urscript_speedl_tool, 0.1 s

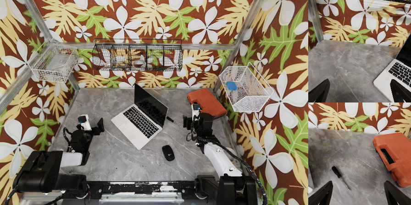R 222 719 481, -12 44 89, 99 -1 14, 81. L -357 753 470, 1 14 99, 99 -12 1, 94. Camera 882, 1 78 63, 100 -1 0

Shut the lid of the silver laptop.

speedl(in_tool([0.086, -0.034, -0.028, 0.21, -0.13, -0.03]), a=5) # right
rq_move(38) # right
speedl(in_tool([0.000, 0.000, 0.000, 0.00, 0.00, 0.00]), a=5) # left
rq_move(0) # left
